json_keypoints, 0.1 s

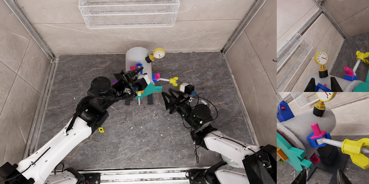R 355 -118 189, 82 57 -6, 51 -78 -35, 46. L 367 6 344, 66 -75 -6, -58 -46 -67, 21. Camera 33 30 838, 45 -2 -89, -4 -100 0
{"right": {"points": [256.7, -185.6, 196.9, 338.5, -92.0, 201.0, 372.2, -143.5, 177.7]}, "left": {"points": [288.5, 95.9, 351.0, 355.6, -3.5, 330.3, 379.2, 15.1, 357.7]}}

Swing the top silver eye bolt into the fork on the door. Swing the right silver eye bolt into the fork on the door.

{"right": {"points": [256.6, -188.2, 202.8, 340.9, -97.1, 212.7, 374.2, -149.5, 189.3]}, "left": {"points": [274.4, 100.6, 336.9, 347.4, 5.8, 314.7, 364.7, 19.9, 348.5]}}
